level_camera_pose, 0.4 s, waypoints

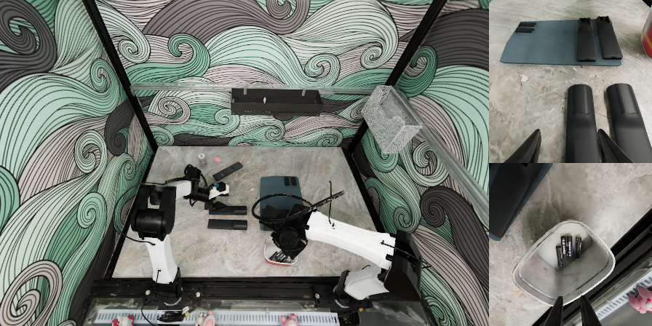R 158 773 248, 3 100 1, 63 -1 -77, 18. L -68 833 474, 85 52 5, 2 5 -100, 53. Camera 901, 1 77 64, 100 -2 0
R539693312503600501563499423018 L483708368585552505502505400053

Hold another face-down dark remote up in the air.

R540693312503600501564499423018 L481712365587549500500500400052
